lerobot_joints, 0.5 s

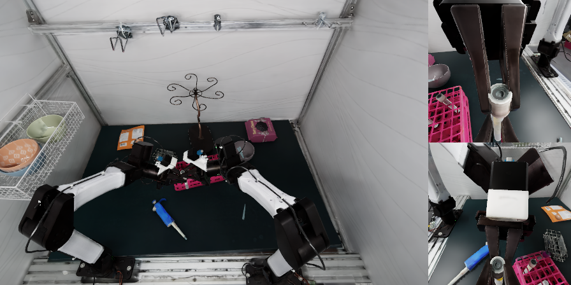R joints 31 90 63 -4 -58 -27, 274 27 236, -5 96 -28, 100 6 0, 14. L joints -20 90 55 -10 68 43, 276 37 189, -7 -96 -26, -100 8 0, 11. Camera -112 -110 876, 64 5 -77, 6 -100 -1
{"right_j1.pos": 30.6, "right_j2.pos": 89.7, "right_j3.pos": 63.2, "right_j4.pos": -4.4, "right_j5.pos": -58.2, "right_j6.pos": -27.2, "right_grip.pos": 15, "left_j1.pos": -20.4, "left_j2.pos": 90.1, "left_j3.pos": 54.7, "left_j4.pos": -9.7, "left_j5.pos": 67.6, "left_j6.pos": 43.2, "left_grip.pos": 12}

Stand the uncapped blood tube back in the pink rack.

{"right_j1.pos": 28.4, "right_j2.pos": 78.7, "right_j3.pos": 55.6, "right_j4.pos": -0.6, "right_j5.pos": -46.4, "right_j6.pos": -17.3, "right_grip.pos": 0, "left_j1.pos": -20.4, "left_j2.pos": 90.1, "left_j3.pos": 54.7, "left_j4.pos": -9.7, "left_j5.pos": 67.6, "left_j6.pos": 43.0, "left_grip.pos": 0}
